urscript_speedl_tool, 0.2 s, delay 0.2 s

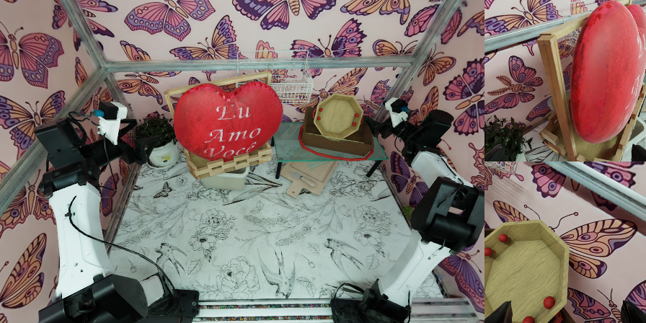R 480 497 635, -46 2 89, 78 -47 41, 75. L -270 403 439, 56 18 81, 81 9 -58, 89. Camera 800, -1 77 63, 100 1 0

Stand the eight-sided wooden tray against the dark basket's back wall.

speedl(in_tool([0.004, 0.001, -0.001, 0.00, 0.00, 0.00]), a=5) # right
rq_move(44) # right
speedl(in_tool([0.000, 0.000, 0.000, 0.00, 0.00, 0.00]), a=5) # left
rq_move(1) # left
